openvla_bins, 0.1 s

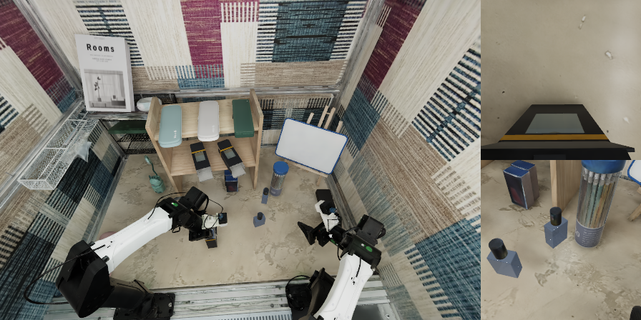R 250 206 727, -52 -31 79, 82 -45 37, 92. L -121 281 796, 40 56 73, 12 76 -65, 35. Camera 900, 0 -64 -77

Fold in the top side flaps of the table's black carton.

128 128 128 128 128 128 255 126 124 123 128 124 131 95
